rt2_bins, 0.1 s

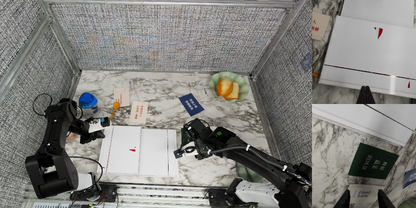R 188 -141 119, 28 10 -95, 89 35 30, 38. L 213 280 149, 7 -55 -83, -98 -19 3, 0. Camera -132 24 933, 56 2 -83, 4 -100 0

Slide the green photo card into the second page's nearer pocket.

0 128 128 126 128 129 125 145 131 118 128 128 127 127 255
